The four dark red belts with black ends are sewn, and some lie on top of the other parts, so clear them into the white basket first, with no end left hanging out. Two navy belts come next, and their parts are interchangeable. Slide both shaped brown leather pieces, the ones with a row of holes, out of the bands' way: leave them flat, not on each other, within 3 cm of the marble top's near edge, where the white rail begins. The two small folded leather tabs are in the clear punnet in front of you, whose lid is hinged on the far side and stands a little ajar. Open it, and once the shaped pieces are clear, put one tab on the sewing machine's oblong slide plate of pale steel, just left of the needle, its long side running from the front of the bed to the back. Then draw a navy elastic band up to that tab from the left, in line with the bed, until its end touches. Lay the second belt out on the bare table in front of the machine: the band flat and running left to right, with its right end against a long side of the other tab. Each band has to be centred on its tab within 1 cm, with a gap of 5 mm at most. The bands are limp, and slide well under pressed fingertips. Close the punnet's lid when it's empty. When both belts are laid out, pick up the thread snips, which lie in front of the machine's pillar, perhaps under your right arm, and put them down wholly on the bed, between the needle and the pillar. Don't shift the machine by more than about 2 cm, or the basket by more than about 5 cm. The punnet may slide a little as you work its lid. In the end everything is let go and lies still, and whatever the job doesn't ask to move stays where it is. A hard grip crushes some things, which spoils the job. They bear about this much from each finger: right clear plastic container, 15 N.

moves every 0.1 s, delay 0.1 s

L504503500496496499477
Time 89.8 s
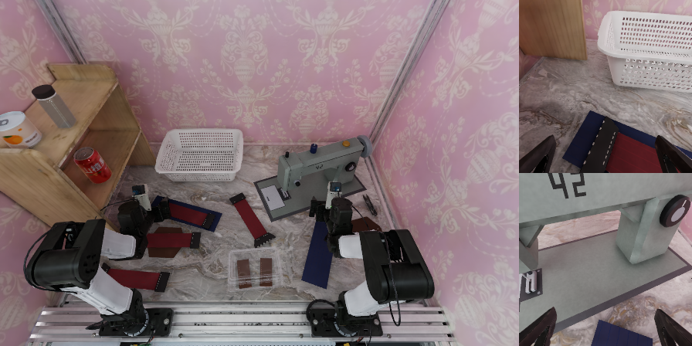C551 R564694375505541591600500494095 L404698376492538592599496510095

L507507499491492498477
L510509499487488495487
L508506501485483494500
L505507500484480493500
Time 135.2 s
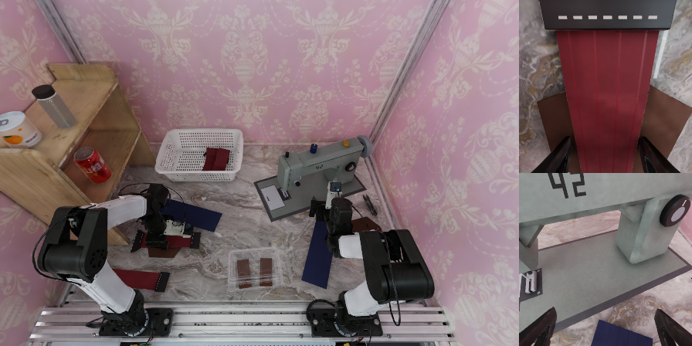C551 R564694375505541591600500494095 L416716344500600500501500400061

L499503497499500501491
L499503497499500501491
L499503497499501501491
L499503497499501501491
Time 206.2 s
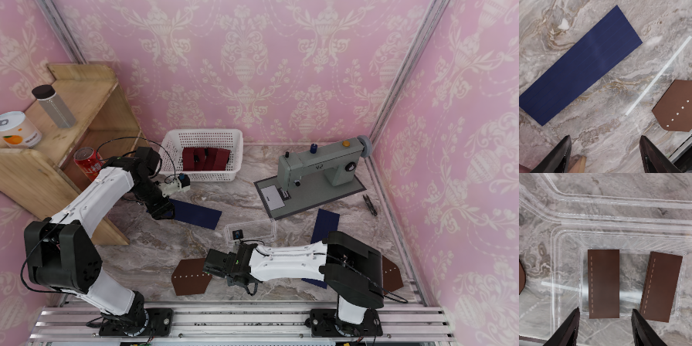C551 R489705315495593537598498519051 L426681355516598510557499418065

R498520505
R499517504
R500515504
R501514503
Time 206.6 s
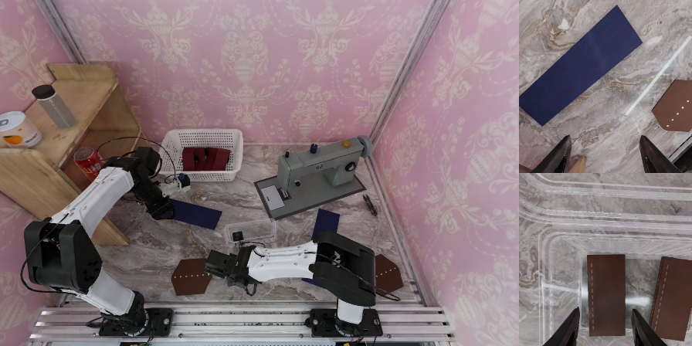C551 R488710316494593537598499519051 L426681355516598510557499418065

R502514502
R503514502
R503512502
R503509502
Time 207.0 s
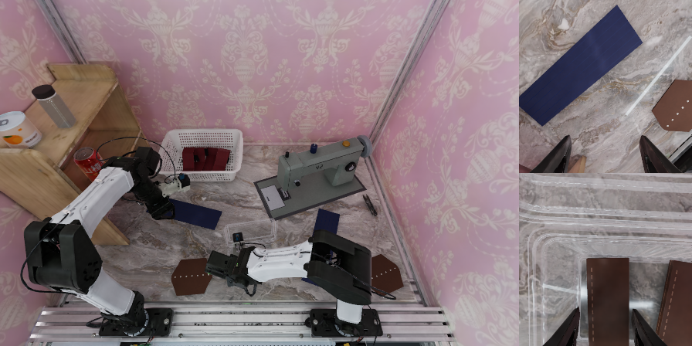C551 R488713317494593537598499519051 L426681355516598510557499418065

R503507501
R503506500
R504506500
R505506500
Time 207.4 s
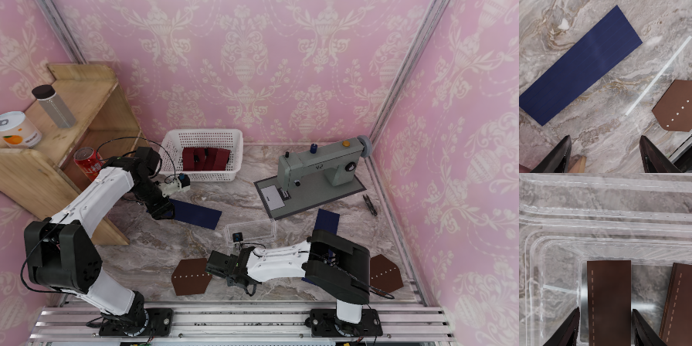C551 R487713317493593537598500519051 L426681355516598510557499418065

R505505500
R504504500
R502502500
hold
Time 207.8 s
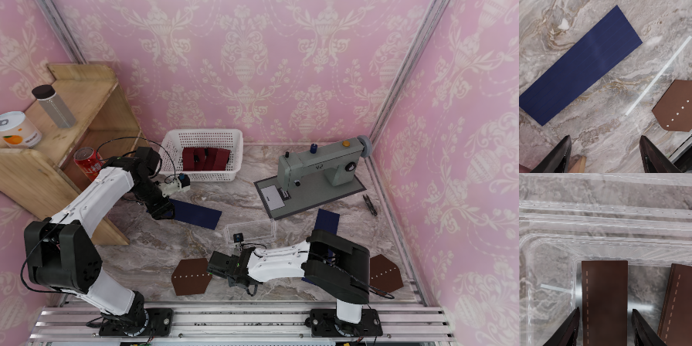C551 R488714317494593537598499520051 L426681355516598510557499418065

hold
R501501500500500500495
R501501500500500500495
R501500500500500500493
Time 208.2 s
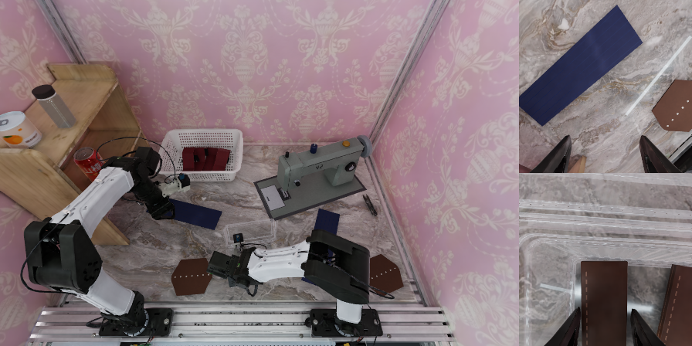C551 R488715317494593537598498521046 L426681355516598510557499418065

R500499500500500500493
R500499500500500500493
R500499500500500500493
R500499500500500500495
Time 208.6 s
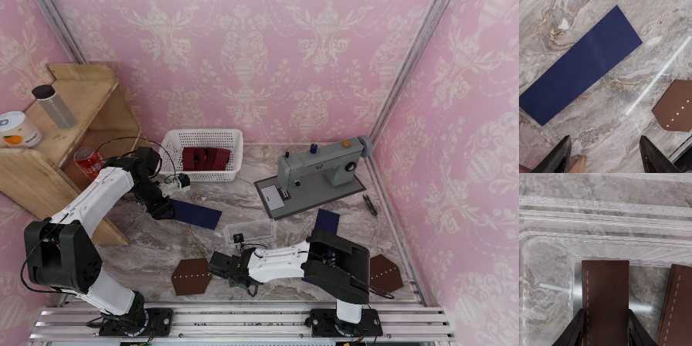C551 R488715317494593537598498521040 L426681355516598510557499418065

R500499500500500500495
R500499500500500500506
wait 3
R500482497
R501465493
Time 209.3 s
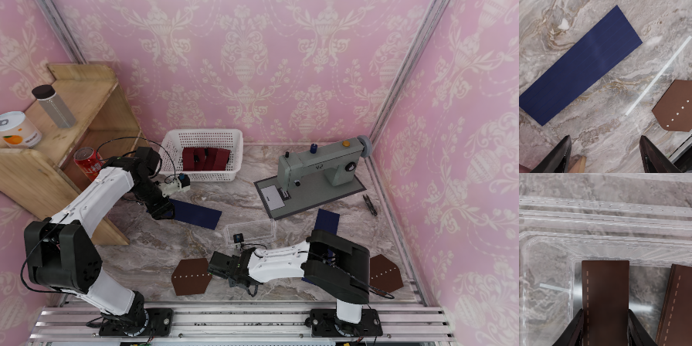C551 R489715317494593537598498521040 L426681355516598510557499418065

R502443490
R501427489502500502500
R513427497502499500500
R530435506502499496500
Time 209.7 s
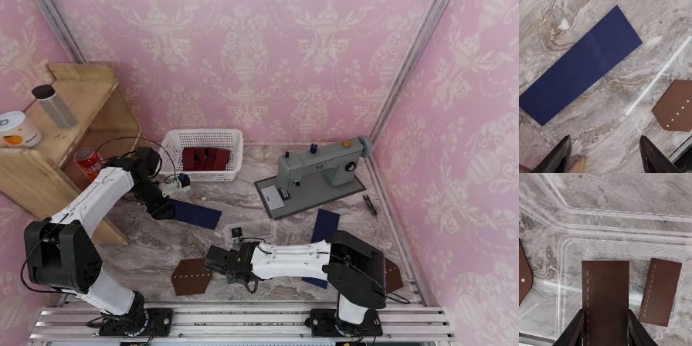C551 R487696315491592537597501522040 L426681355516598510557499418065

R547446518501498493500
R554451527501497492500
R554454531501496493500
R551455531500494494500
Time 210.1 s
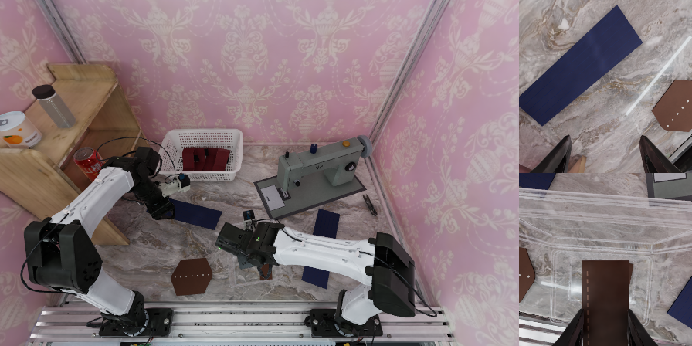C551 R502681324496592538598495520040 L426681355516598510557499418065

R542462528500492494500
R535469525500491495500
R529474523500491496500
R517480515500492498500
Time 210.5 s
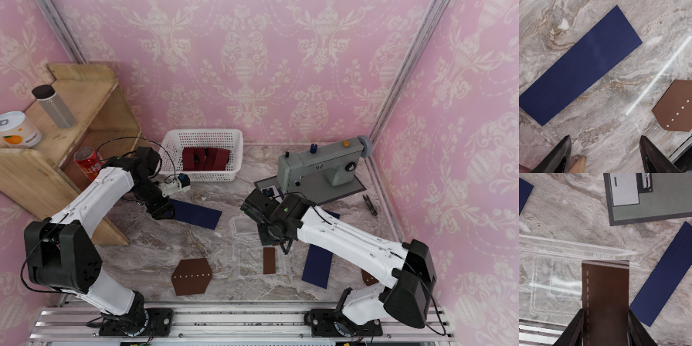C551 R516672334501593537597490523040 L426681355516598510557499418065

R513482521501493499500
R511485528502493499500
R512486537502494499500
R507496543502494498500
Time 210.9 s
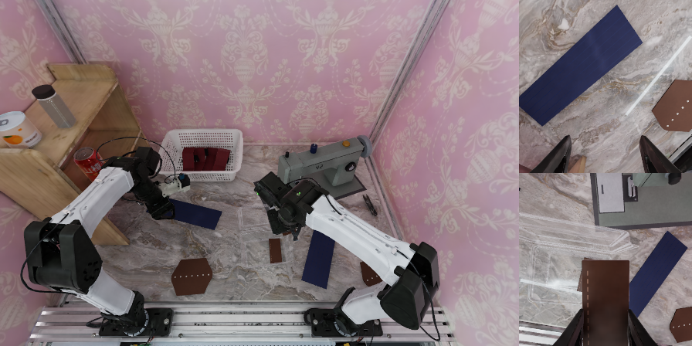C551 R523668341503593536596487525040 L426681355516598510557499418065

R497505543501493497500
R490511544502493498500
R489506533503494500500
R487511529503495500500
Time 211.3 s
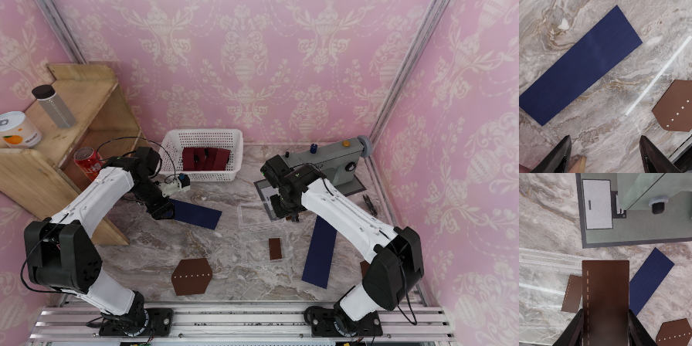C551 R524672355506593537594483528040 L426681355516598510557499418065

R485515529503496500500
R483522535502497499500
R486517528502498499500
R486516529504498500500
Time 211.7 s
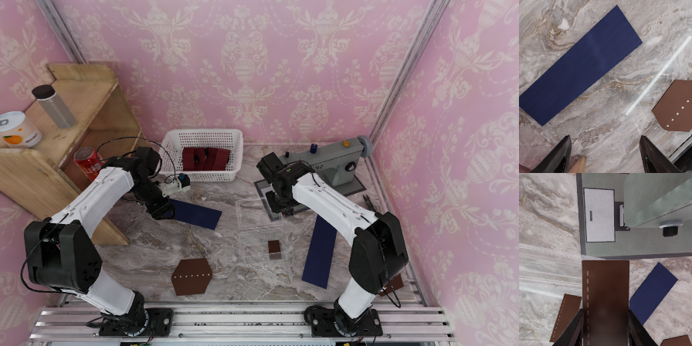C551 R521680361508594534593480532040 L426681355516598510557499418065

R483515531506498500500
R480519537507498500500
R484514532507499500500
R485515531508499500500
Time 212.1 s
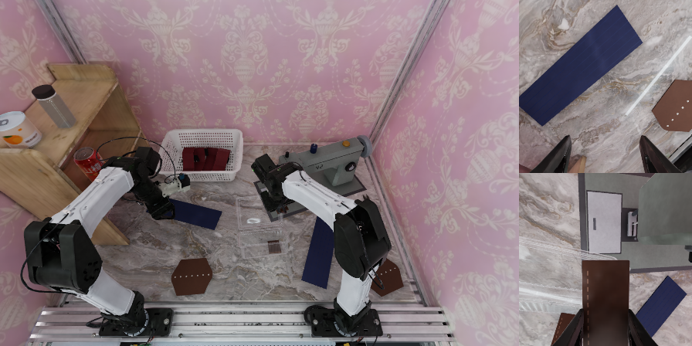C551 R517689367509594534592479534040 L426681355516598510557499418065

R485515533509500500500
R484520536508499500500
R486517531507500499500
R489513529507500500500
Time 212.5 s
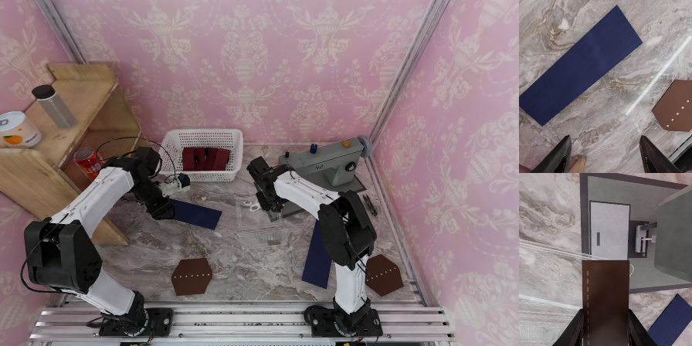C551 R514697374510593536591477535040 L426681355516598510557499418065

R491507527508500501500
R492506527508500501500
R493507525507500500500
R494506522506500500500
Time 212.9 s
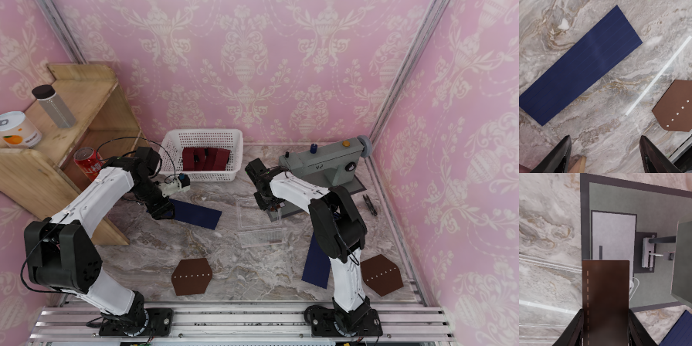C551 R513701378511592538591475535040 L426681355516598510557499418065

R494503520506500500500
R495501518506500500500
R495501518506500500500
R495502517506500500500
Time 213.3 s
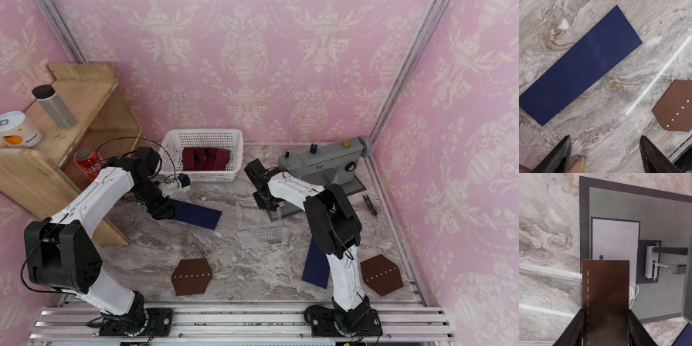C551 R512704380511591539590474535040 L426681355516598510557499418065

R495502517505500500500
R496500515505501501500
R496497514505501501500
R497496512505501501500
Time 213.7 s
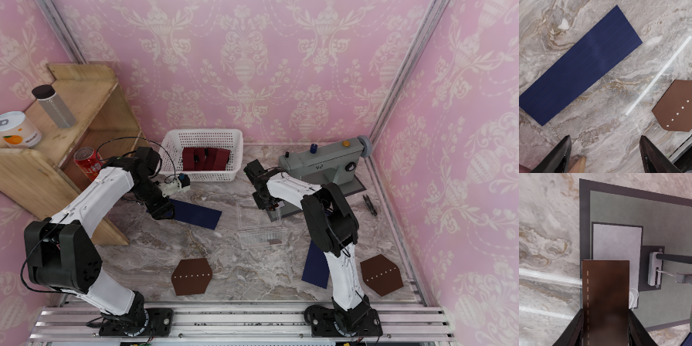C551 R512706382511591540590474535040 L426681355516598510557499418065

R497496511504501501500
R497496510504501500500
R497496510504501500500
R497496509504500500500
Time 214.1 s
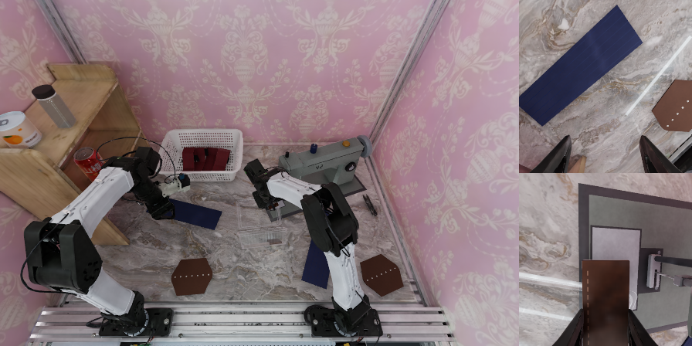C551 R511705383511591541590474534040 L426681355516598510557499418065

R498498506
R499499503
hold
hold
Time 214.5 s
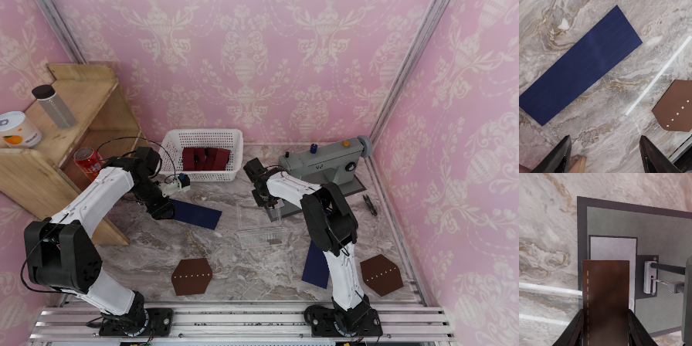C551 R511705385511590543590473534040 L426681355516598510557499418065

hold
hold
R502506505
R505511509
R505512510
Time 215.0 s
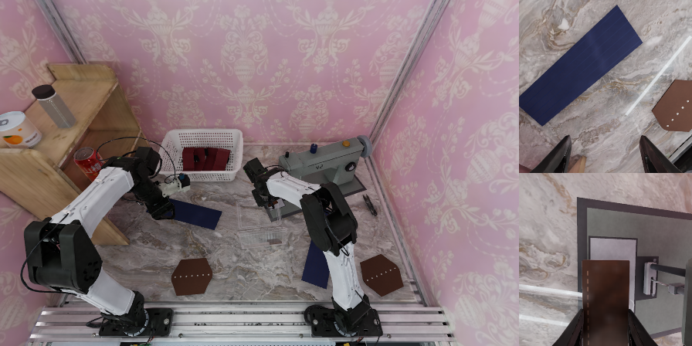C551 R511706386511589543590472534040 L426681355516598510557499418065

R505512509
R503509508
R501508507
R501508506
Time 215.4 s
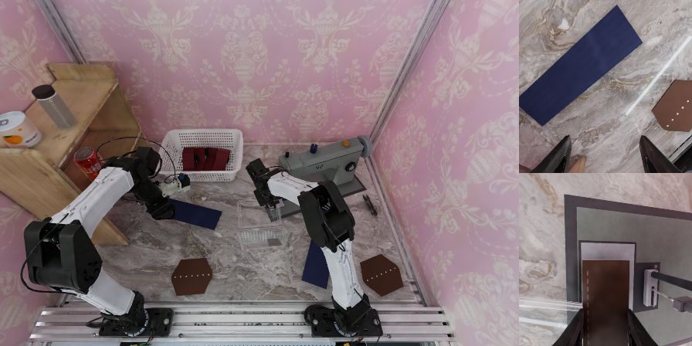C551 R513710389512589544590472533040 L426681355516598510557499418065

R501508505
R502510504
R503513503
R503513501
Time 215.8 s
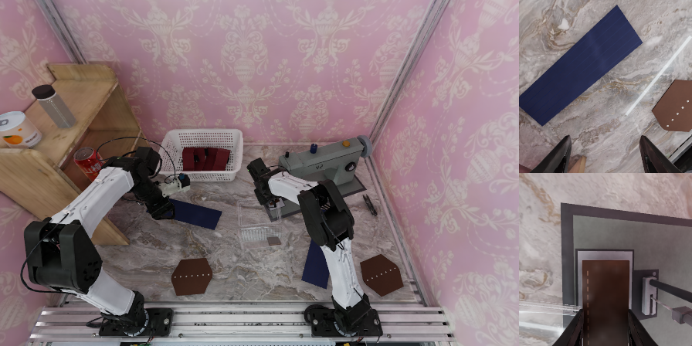C551 R513710391511588546590472533040 L426681355516598510557499418065

R503514498497500501500
R503513496496500500500
R503513495496500500500
R503514494495500500500
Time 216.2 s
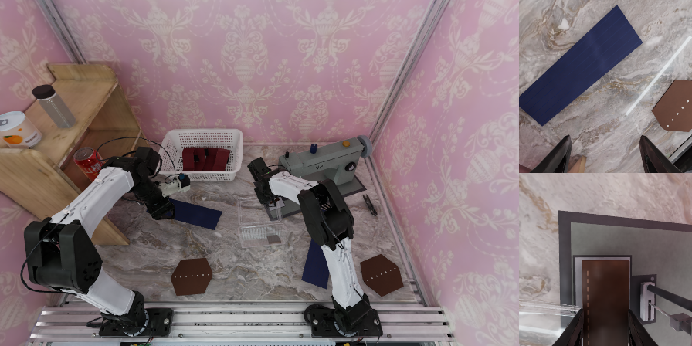C551 R513710392511588547590472533040 L426681355516598510557499418065

R503513494495500500500
R503513494495500500500
R503513493496500500500
R503513493496500499500
R503513493496500499500
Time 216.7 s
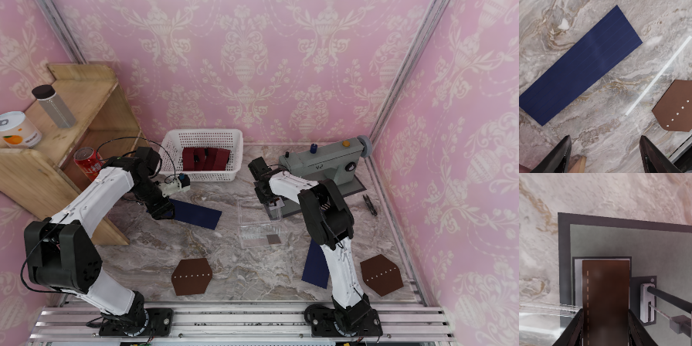C551 R513710392510588547591473532040 L426681355516598510557499418065

R503512493496500499500
R503512492496500499500
R504512492496500499500
R504512492496500499500
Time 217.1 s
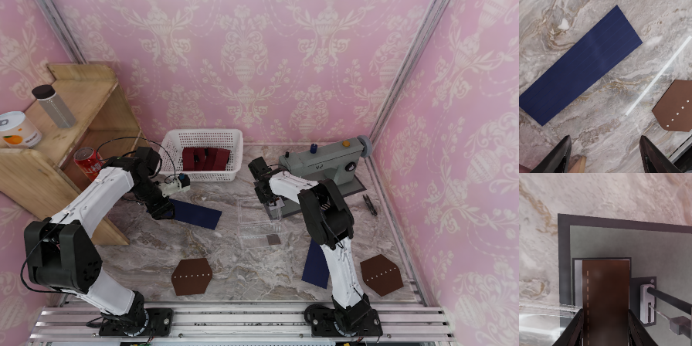C551 R513710393510588547591473532040 L426681355516598510557499418065

R504512492496500498500
R504512492496500498500
R504512492496500498500
R503512492495500498500
R502507493495500499500
R501502495495500499500
R498495497496500499500
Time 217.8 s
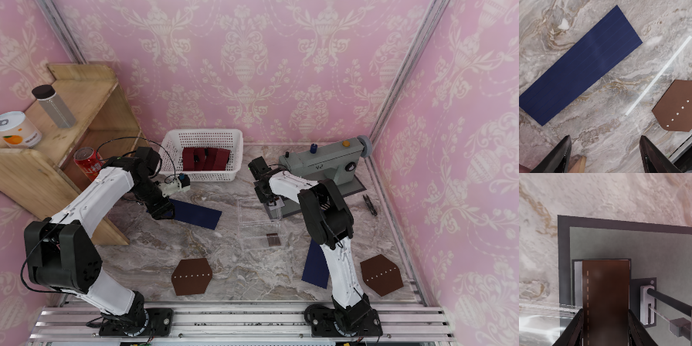C551 R513710393510588546591473532040 L426681355516598510557499418065

R495488500497500499500
R490485503
R484482507
R481480511
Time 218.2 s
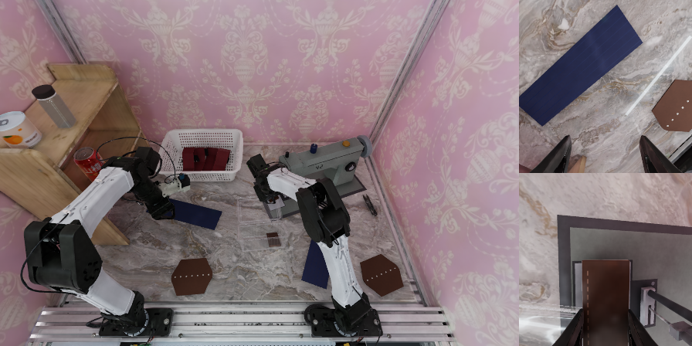C551 R512710395512590542590472534040 L426681355516598510557499418065

R481478514
R482479514
R483480513
R485481510
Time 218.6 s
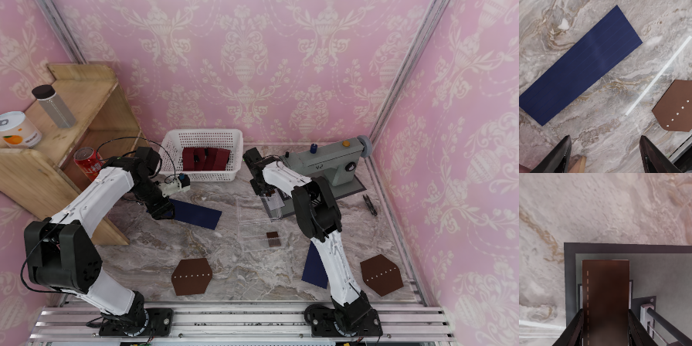C551 R508708401512590542590472534040 L426681355516598510557499418065

R488483505
R489482503
R489482503
R487481506503500502500
